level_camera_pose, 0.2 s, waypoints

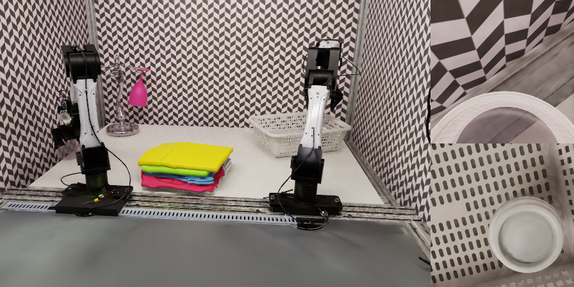R 409 365 1403, -1 96 29, 100 0 3, 86. L -552 481 1315, -53 72 45, 66 2 75, 88. Camera 541, 0 34 94, 100 0 0
R602591601499596529600500503086 L362620579447572545566502575088

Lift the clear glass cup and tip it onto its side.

R602592601499596529600501503086 L361618581447570548567501574084
